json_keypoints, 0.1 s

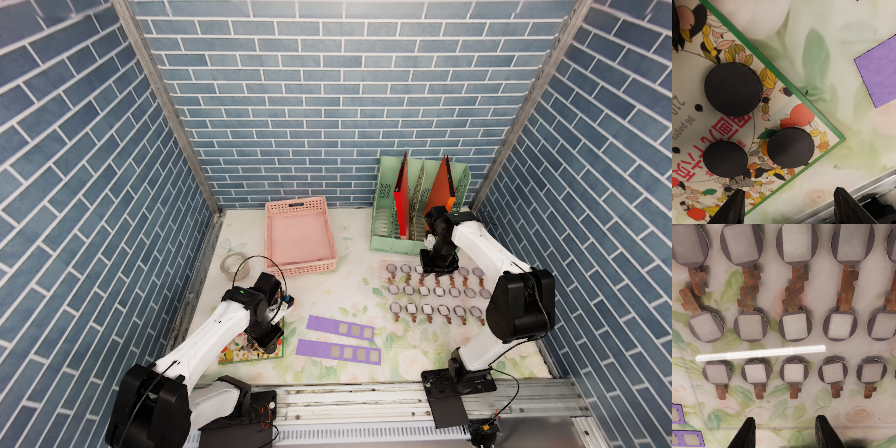R 279 -292 139, -1 -1 -100, -15 -99 1, 36. L 159 229 79, 2 -2 -100, -70 -71 0, 53. Camera -139 68 891, 66 -8 -75, -11 -99 1
{"right": {"points": [280.1, -291.2, 258.7, 283.4, -264.4, 138.5, 274.9, -319.5, 138.9]}, "left": {"points": [156.3, 230.6, 198.5, 133.7, 202.8, 78.4, 184.6, 254.4, 78.7]}}

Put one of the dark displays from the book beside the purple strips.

{"right": {"points": [280.1, -291.2, 258.7, 283.3, -265.0, 138.5, 275.0, -318.9, 138.9]}, "left": {"points": [154.5, 228.7, 202.7, 127.9, 203.5, 82.8, 178.7, 255.0, 82.5]}}
